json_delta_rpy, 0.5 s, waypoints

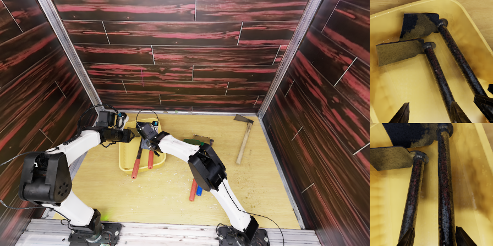R 408 140 94, 54 35 -77, 10 -93 -35, 43. L 421 247 138, 58 -27 -77, -20 -96 19, 42. Camera -116 -69 826, 68 2 -73, 3 -100 0

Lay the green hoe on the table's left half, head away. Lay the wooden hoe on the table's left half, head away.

{"right": {"position": {"x": -1.0, "y": -3.5, "z": 8.3}, "rotation": {"roll": 1.0, "pitch": 0.5, "yaw": -0.2}}, "left": {"grip": 0.49}}
